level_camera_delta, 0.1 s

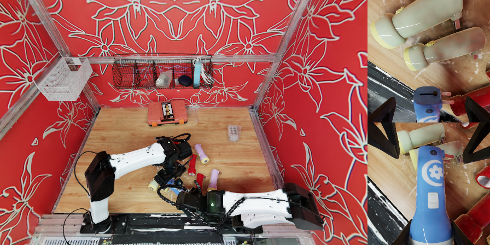R -4 796 220, -40 81 42, 72 -1 70, 46. L -68 784 292, 0 98 -17, 72 12 68, 90. Camera 882, -1 77 64, 100 1 0

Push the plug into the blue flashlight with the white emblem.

R500500500500500500481 L501515497500498501501
